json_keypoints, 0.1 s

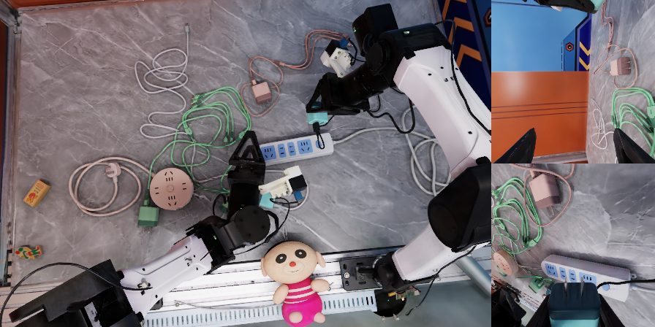R 365 -177 122, -3 47 -88, -2 -88 -47, 39. L 291 -21 153, 97 -20 -13, -13 -1 -99, 76. Camera 139 5 768, 18 -2 -98, -9 -100 0
{"right": {"points": [368.7, -233.5, 227.7, 365.4, -151.1, 135.6, 364.0, -203.7, 107.8]}, "left": {"points": [174.0, 3.0, 168.2, 284.4, -21.1, 105.6, 296.9, -20.1, 200.4]}}

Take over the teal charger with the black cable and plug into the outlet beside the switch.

{"right": {"points": [366.1, -232.8, 241.6, 366.2, -165.0, 142.1, 366.1, -182.4, 132.2]}, "left": {"points": [170.6, -28.2, 171.9, 281.9, -51.0, 118.8, 289.7, -62.8, 189.9]}}
